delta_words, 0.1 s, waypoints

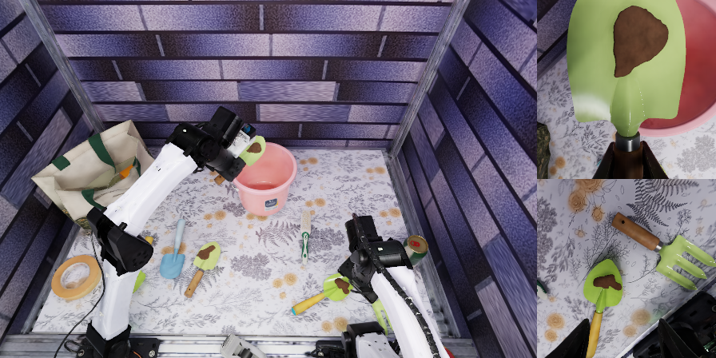R 234 757 284, 15 97 18, 66 3 -75, 60. L -102 632 565, 18 85 49, 75 20 -63, 22. Camera 881, 0 77 64, 100 0 0

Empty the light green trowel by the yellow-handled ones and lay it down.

R left 1 away 1 ccw 1 L left 2 up 3 away 41 tipaway 15 cw 7 tipleft 14 close 22
